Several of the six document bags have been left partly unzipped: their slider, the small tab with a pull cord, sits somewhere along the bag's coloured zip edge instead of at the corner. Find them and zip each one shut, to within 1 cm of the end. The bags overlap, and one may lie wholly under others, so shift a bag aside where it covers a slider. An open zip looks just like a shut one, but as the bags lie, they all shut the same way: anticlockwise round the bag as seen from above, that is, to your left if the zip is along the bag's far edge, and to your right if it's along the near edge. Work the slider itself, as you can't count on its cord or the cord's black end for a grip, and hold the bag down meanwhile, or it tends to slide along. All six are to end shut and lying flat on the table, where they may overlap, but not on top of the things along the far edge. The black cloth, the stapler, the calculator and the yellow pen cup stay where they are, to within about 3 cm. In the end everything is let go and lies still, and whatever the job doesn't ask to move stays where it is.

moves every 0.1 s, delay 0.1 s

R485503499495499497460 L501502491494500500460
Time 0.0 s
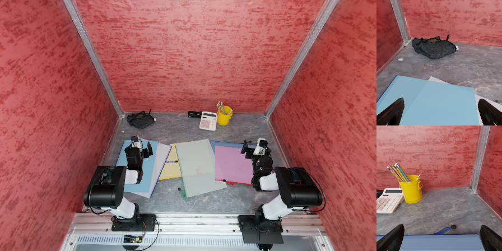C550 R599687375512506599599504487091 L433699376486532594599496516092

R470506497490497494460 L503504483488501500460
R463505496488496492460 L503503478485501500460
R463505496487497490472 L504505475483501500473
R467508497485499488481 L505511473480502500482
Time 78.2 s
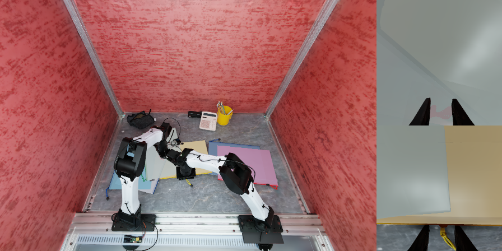C550 R502724334501600498599499513020 L468721367500600500555500417025

R501501500500500499489 L499504496
R501501500500501499493 L499504496
R501501500500501499493 L498504496
R501501500500500499493 L498504496
L498504496
L499504496
L499504496
L498504496
L498504496
L498504496
L499504496
L498504496
L498504496
R501495500 L499509498
R501490500 L500513500
R502490500 L500513500
R504491500 L500513500
R507491500 L500513499
R510491501 L500513499
R515491501 L500513500
R520491502 L500512500
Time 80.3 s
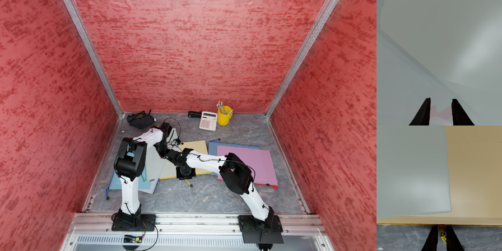C550 R502724334501600498599499513008 L468721367500600500555500417025

R527491503 L500512499
R531491503 L500512499
R537491504 L500512499
R540491504 L500512499
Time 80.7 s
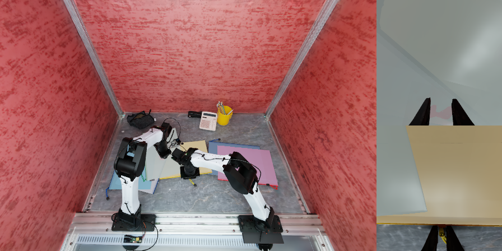C550 R509724335501600498599499513008 L468721368499600500555500417025

R543492504 L500512499
R544492505 L500512499
R544492504 L500512499
R544492504 L500512499
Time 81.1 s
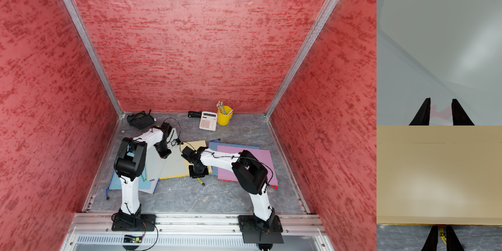C550 R521724336501600498599499513008 L468721368499600500555500417025

R531492503 L500512499
R528492502 L500512499
R526492502 L500512499
R528492502 L500512499
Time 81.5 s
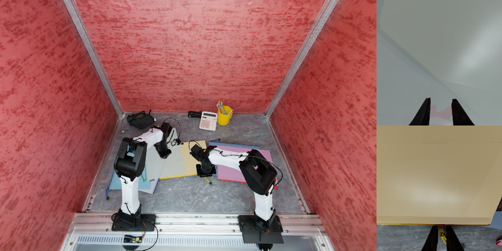C550 R530724338501600497599499513008 L468721368499600500555500417025

R521492501 L500512499
R517492501 L500512499
R516492500 L500512499
R516492500 L500512499
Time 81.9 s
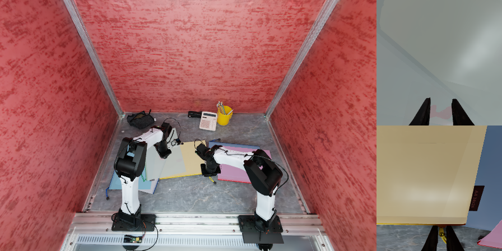C550 R536724338501600497599499513008 L468721368499600500555501417025

R515492500 L500512499
R515492501 L500512499
R515492501 L500512499
R515492501 L500512499
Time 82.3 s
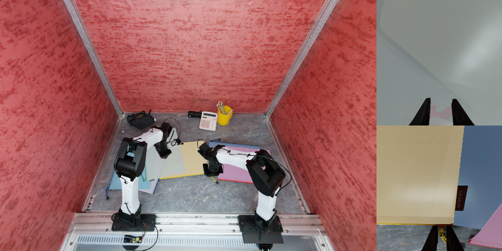C550 R539724339501600497599499512008 L468721368499600500555501417025

R513492501 L500512499
R513492500 L500512499
R512492499 L500512499
R511492499 L499513499
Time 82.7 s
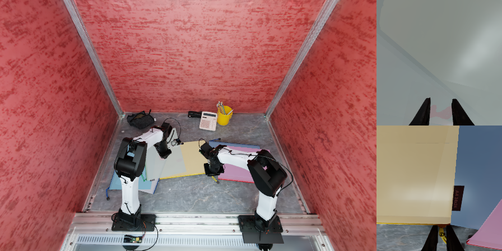C550 R540724339501600498599500513008 L468721368499600500555501416025

R511492499 L499512499
R511492498 L499512499
R510492498 L499512499
R508492497 L498513499
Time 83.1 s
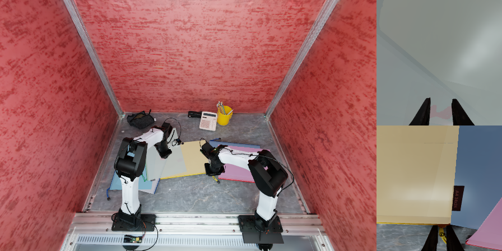C550 R541724340500600498599500514008 L469721368500600501554501416025

R505493497 L497513498
R504493497 L496513498497499501500
R503493497 L496513498497499501500
R503494497 L496513498497499502500
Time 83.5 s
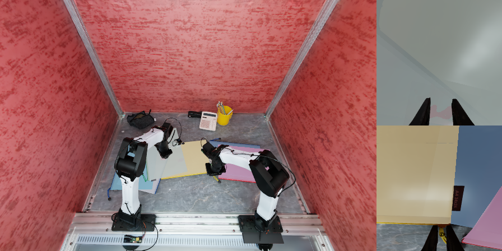C550 R542723340500600498599500514008 L470721368501600501554500416025

R501496497 L495513498497499502500
R500498498 L494513498497499502500
L493514498497499502500
L493514498497498502500
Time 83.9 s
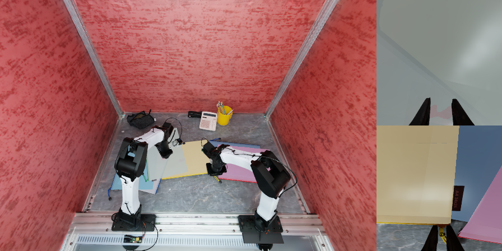C550 R543722339502600498599499513008 L470721368501600500554500416025

L493514498497498502500
L493514498497498502500
L493514498497499502500
L493514498497499502500
L493514498497499502500
L493514499497498502500
R498500500500501501517 L496504499497498502500
R498500500500501501517 L500495500497498502500
R498500501501500501514 L500483500498499502500
R491501510505499504500 L499471501
R488498512506498505500 L499460502
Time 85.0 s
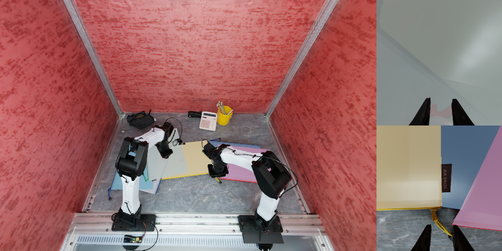C550 R546721335506600493599495511024 L470720367500600498554498416025

R488493510506498505500 L500452504
R489486508506498505500 L492450495502494500500
R489480507506498505500 L482451484503489500500
R490481507505498504500 L479455480503488499500
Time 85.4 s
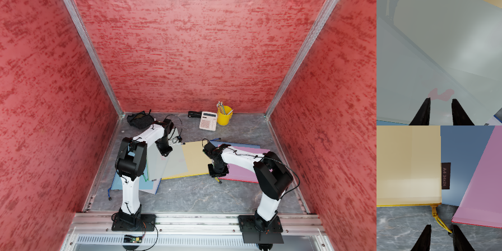C550 R546719335505600494599496511024 L469713367498600496555497416025

R491474515509498504500 L477457479503487499500
R492468522513498504500 L475461480503486499500
R493461528517498505500 L475464478502486500500
R492470525515498505500 L482470484503489500500
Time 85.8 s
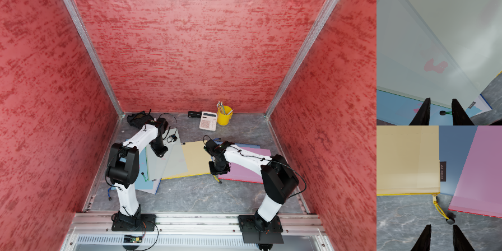C550 R546711337503600499599497511024 L463705360499600496563498423025

R494472529515498504500 L482469485503489499500
R497473534515498503500 L481469483503488499500
R497469539516498503500 L477467479503487499500
R495472535515497504500 L482469483504489499500
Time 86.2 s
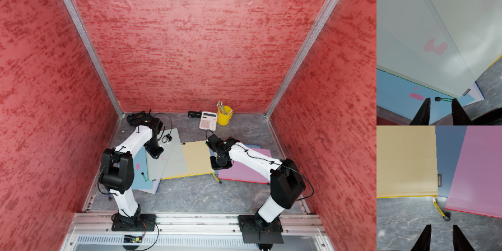C550 R547702342502600510600497509024 L458699355499600496570498429025

R494474531514496504500 L485471485503490499500
R494478528513496503500 L487475487503491499500
R493479528512497503500 L487478487502491499500
R492479528512497503500 L488478488503492499500
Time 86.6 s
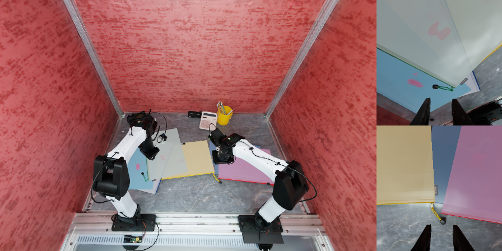C550 R548695348501598517600497509024 L454695351499600496576498435025

R492481525511497503500 L490478490503493499500
R492484523511496503500 L492480491503494499500
R493486522510497503500 L492481492503495499500
R492486522510497504500 L493481493504495499500
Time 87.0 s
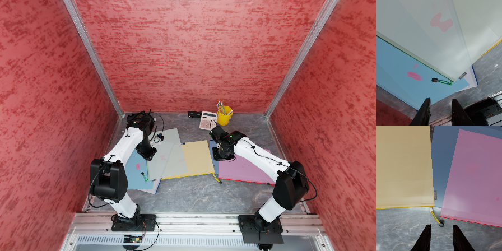C550 R548692351502598522600496509024 L451692348499600495579498438025

R491485523510497504500 L493481493504495499500
R491484523511497504500 L493481493504495499500
R490486521510497504500 L494483494504495499500
R490488519509497504500 L495485495504496499500
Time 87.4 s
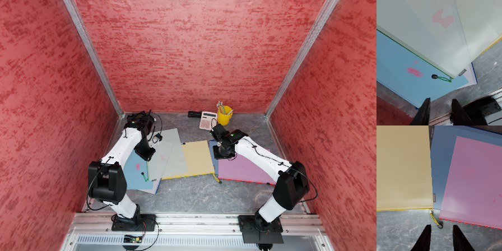C550 R549690353501597524600496509024 L450691347499600496580498440025

R490490518508497504500 L497486496504497499500
R490491517508497504500 L497486497504497499500
R490491517508497504500 L497486498504497499500
R490491517508497504500 L497486498504497499500
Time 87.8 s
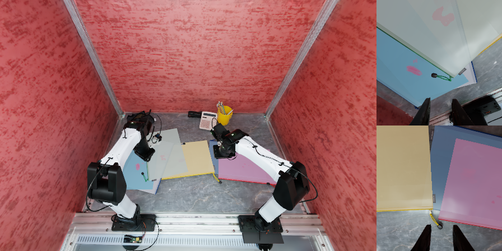C550 R549690353501597525599496509024 L449691346499600496581498441025

R490492516508497504500 L498487499503498499500
R491493514507498503500 L499491500
R493496510505499502500 L500495502
R496497506503500502500 L501497503
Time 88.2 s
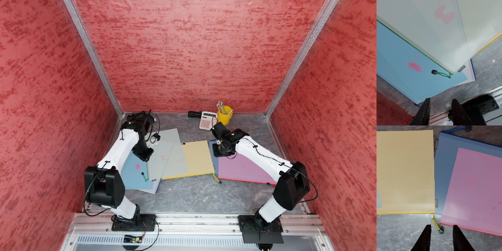C550 R547688356498596529599498512024 L449688345499600497582499442025

R497499503 L501498503
L501499503
L501499502
R500501498 L501500502
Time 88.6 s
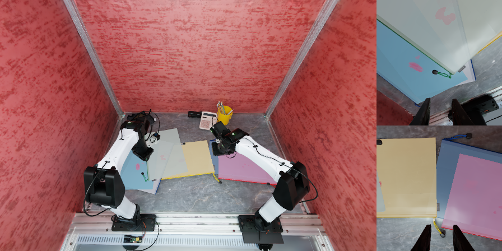C550 R546687358497595532599499512024 L448687345499600498582499443025

R500501498
R500501498
R500501498
R500501498
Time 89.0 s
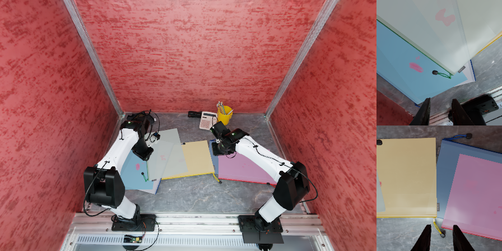C550 R546687358497595532599499512024 L449687346500600499582499443025

R500501498
R500501498
hold
hold
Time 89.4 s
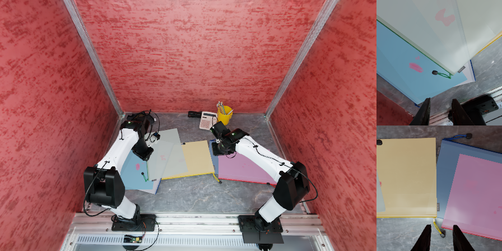C550 R546687358497595532599499512024 L449687346500600499582499443025

hold
hold
hold
hold
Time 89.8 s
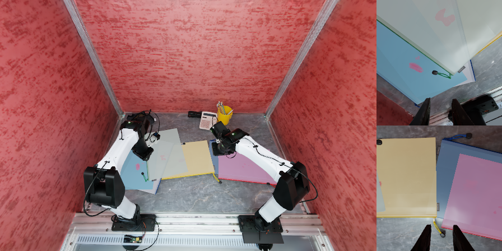C550 R546687358497595532599499512024 L449687346500600499582499443025

done
